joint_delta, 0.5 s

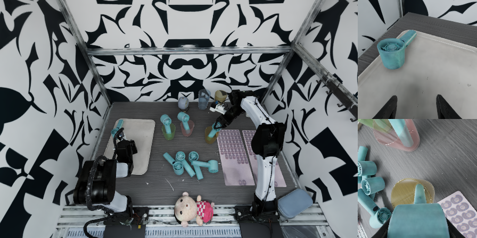R joints 8 131 123 -82 -31 -42, 433 -168 130, -5 52 -85, 74 -55 -38, 53. L joints 2 87 19 41 -14 -10, 360 362 62, 84 28 -47, 33 -94 4, 51. Camera -119 66 887, 62 -1 -78, -1 -100 0

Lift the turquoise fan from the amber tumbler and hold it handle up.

R492373478490504498487 L437379661058550378493
